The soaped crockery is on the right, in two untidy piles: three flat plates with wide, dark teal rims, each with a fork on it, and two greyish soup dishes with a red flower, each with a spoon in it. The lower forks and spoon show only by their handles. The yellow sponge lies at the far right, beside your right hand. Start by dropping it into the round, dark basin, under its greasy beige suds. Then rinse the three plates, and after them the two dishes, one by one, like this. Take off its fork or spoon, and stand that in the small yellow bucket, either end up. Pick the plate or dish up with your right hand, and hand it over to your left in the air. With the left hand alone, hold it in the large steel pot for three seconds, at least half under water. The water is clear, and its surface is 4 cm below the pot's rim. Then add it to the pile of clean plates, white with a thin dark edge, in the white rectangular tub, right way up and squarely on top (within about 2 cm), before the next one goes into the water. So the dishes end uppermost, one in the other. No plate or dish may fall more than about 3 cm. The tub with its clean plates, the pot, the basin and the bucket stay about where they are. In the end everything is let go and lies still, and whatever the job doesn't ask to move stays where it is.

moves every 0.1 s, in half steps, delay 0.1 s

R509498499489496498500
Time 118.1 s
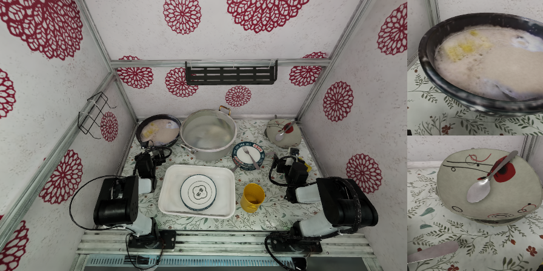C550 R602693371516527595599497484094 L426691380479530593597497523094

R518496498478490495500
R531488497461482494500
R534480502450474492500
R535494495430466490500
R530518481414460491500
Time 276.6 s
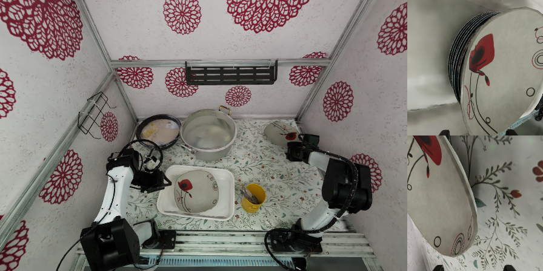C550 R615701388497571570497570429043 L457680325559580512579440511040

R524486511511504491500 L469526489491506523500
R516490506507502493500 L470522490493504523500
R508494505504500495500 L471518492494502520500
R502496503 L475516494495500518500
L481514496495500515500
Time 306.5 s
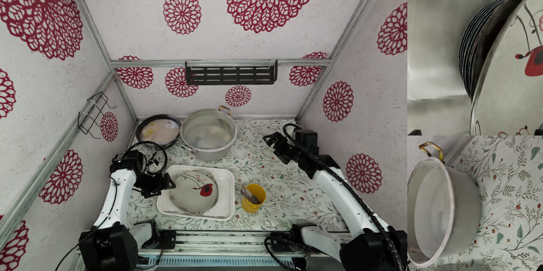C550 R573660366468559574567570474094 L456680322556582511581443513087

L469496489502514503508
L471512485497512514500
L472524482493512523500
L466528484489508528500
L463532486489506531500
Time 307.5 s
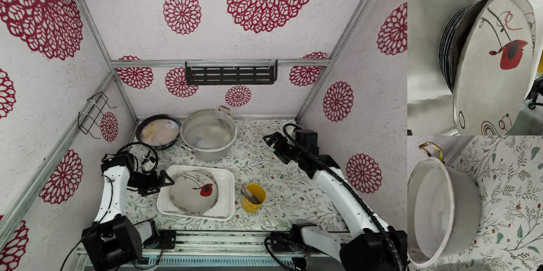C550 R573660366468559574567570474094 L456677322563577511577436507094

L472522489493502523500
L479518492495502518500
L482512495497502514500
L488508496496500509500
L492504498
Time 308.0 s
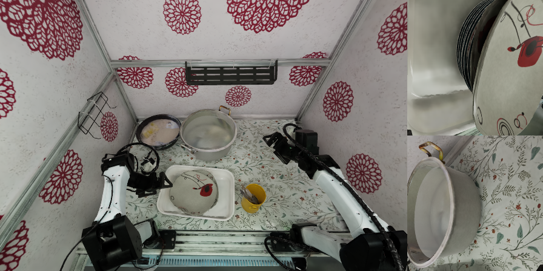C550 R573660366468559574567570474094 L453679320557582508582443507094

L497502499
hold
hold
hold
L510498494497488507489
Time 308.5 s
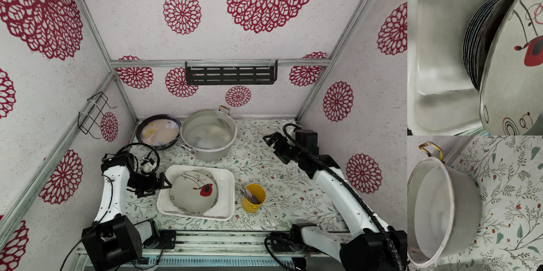C550 R573660366468559574567570474094 L452680320555583507583444508094

L518498484494478513489
L528496470489462524474
L533502458482448528479
L532508454475436532470
L525512458472426534481
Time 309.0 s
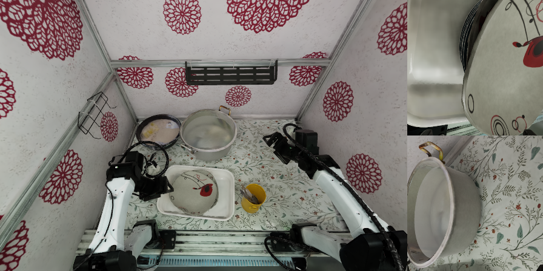C550 R573660366468559574567570474094 L460677313542590512588457520054

L520514464473420536472
L514512470476416537481
L512520481482416535476
L512524490487418535485
L504532502493434526492
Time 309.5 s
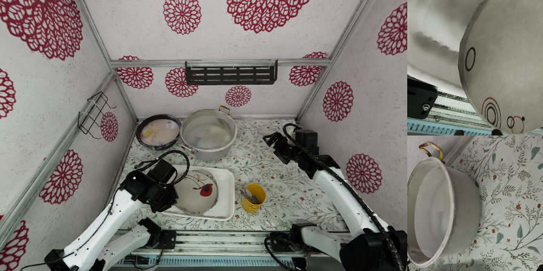C550 R573660366468558574567570474094 L467679304518598507583481553013

L499534513499452517500
L492524517505468508500
L490518511506482506500
L491512508505490504500
L492512505502494503500
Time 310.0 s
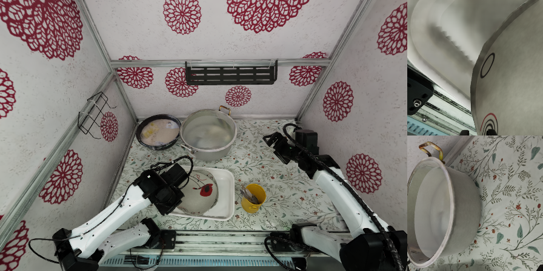C550 R573660366468558574567570474094 L468683305510599507572488568012

L492512503
L491512501
L493508500
L496504500
hold
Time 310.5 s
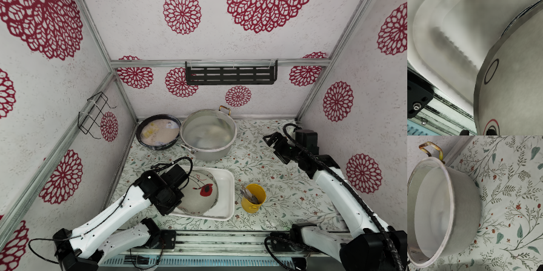C550 R573660366468558574567570474094 L467684305509599508572488569012

hold
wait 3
L501506502
L501510502
L504514502
L505516504
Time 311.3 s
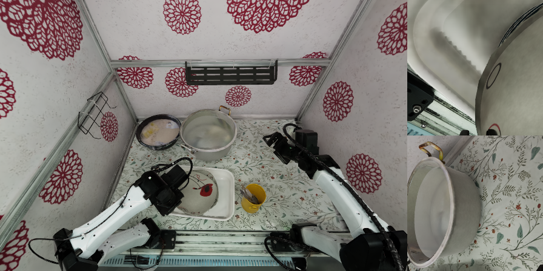C550 R573660366468558574567570474094 L467686305508599508572489569012

L506516506
L507514507
L510514508
L510512508
L511514510
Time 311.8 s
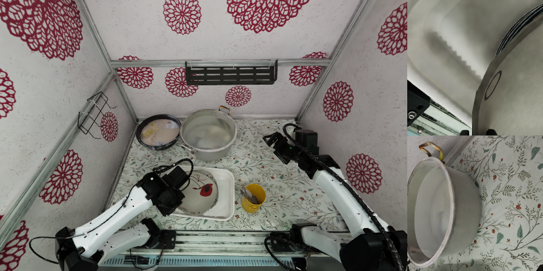C550 R573660366468558574567570474094 L468688306509599508572488569012

L511514510
L509512511
L512514511
L513516513
L514514510
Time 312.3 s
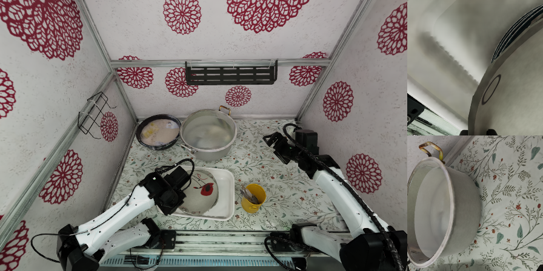C550 R573660366468558574567570474094 L468690307509599509571488569013

L513514513
L513514513
L512514511
L513514509
L513516509
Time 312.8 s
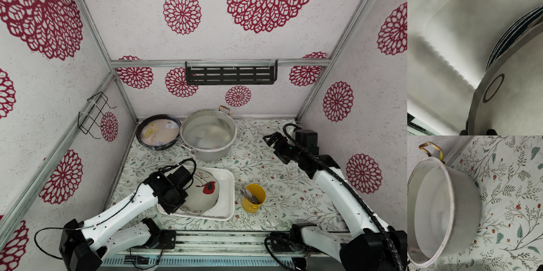C550 R573660366468558574567570474094 L470692309508599508571489570013

L512514507
L509510506
L507508503
L507508503
L507508503
L507508503
L506506501
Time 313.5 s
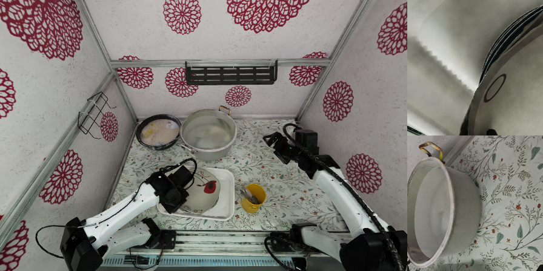C550 R573660366468558574567570474094 L471693310508599509571488570013

L506504501
L504504500
L504502500
hold
hold
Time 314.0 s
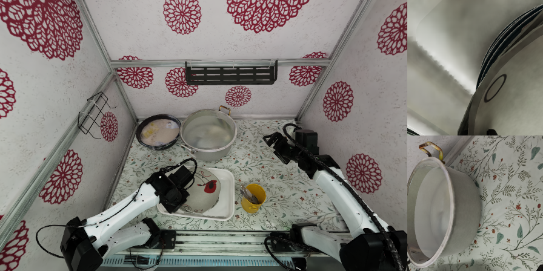C550 R573660366468558574567570474094 L471694310509599509571487570013

L498496494500502500507
L494492490500502500507
L491484489498502501521
L488478484497502502517
L489464486497502502520
L490450488498500501512
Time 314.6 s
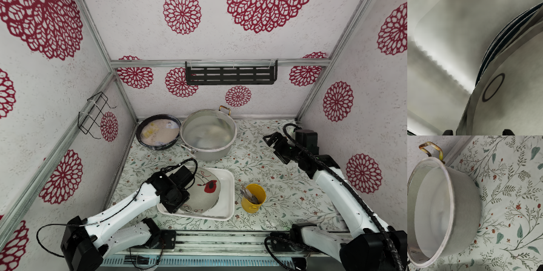C550 R573660366468558574567570474094 L471694310508599508571489569041

L492430495502506496525
L489424498503510493519
L482424502508518490528
L476428503509526487519
L475438502509528487521
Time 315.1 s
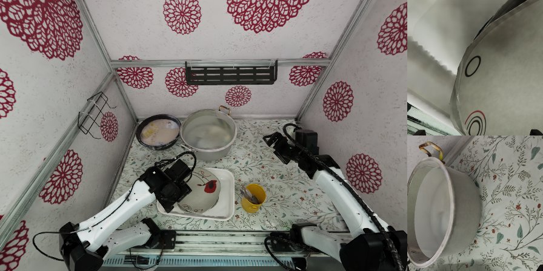C550 R573660366468558574567570474094 L471682312514598513574481564083

L481446500509530487511
L490462495505524492506
L494472490504516495500
L497478488501510497500
L496480490501506497500
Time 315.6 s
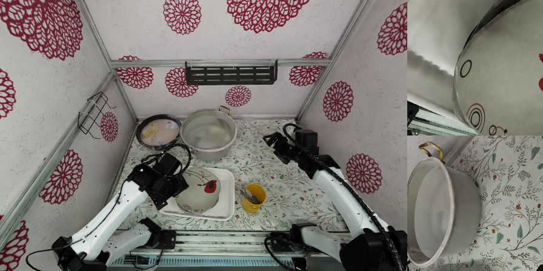C550 R573660366468558574567570474094 L468678313520597513580476555094

L496480493
L496478493
L497482495
L497490495
L498498497
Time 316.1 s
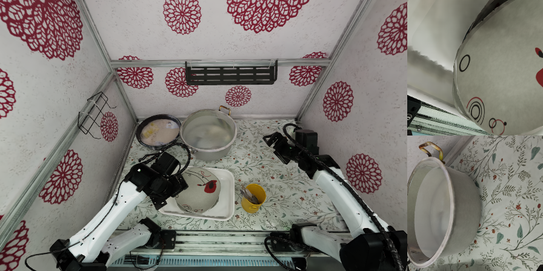C550 R573660366468558574567570474094 L468675313521597514581475553094

hold
hold
hold
hold
hold
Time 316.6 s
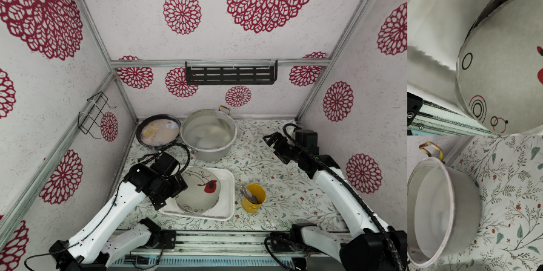C550 R573660366468558574567570474094 L468675312521597513581475553094

hold
hold
hold
hold
hold
